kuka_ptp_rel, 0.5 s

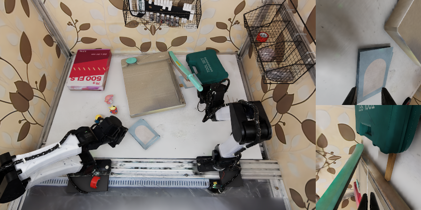R joints 3 90 24 43 -11 84, 389 -249 106, 90 24 -37, -35 -10 -93, 1. L joints -55 47 23 -34 -9 -101, 149 138 85, 44 -36 -82, 62 -54 57, 29. Camera -185 -30 919, 50 0 -87, -3 -100 -2

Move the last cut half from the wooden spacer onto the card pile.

R: PTP_REL {A1 5.07, A2 -21.27, A3 -3.43, A4 -19.13, A5 1.66, A6 1.09}
R: GRIP(0.0)
L: PTP_REL {A1 13.40, A2 1.67, A3 4.35, A4 -1.87, A5 2.70, A6 7.21}
L: GRIP(29.6)
